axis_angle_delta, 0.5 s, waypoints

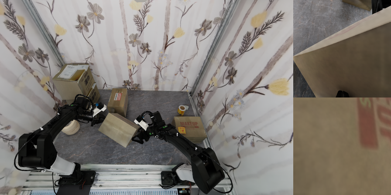R 213 -45 155, 2 83 -55, 81 -33 -48, 90. L 298 157 190, 9 -85 -52, -94 -25 24, 0. Camera -111 -86 883, 67 -2 -75, 0 -100 3

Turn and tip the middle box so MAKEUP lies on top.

right position: 3.3 -0.1 2.5; rotation: -0.05 -0.96 0.28 27.9; gripper: 9.1
left position: -2.4 -1.9 0.8; rotation: -0.33 -0.84 -0.44 23.4
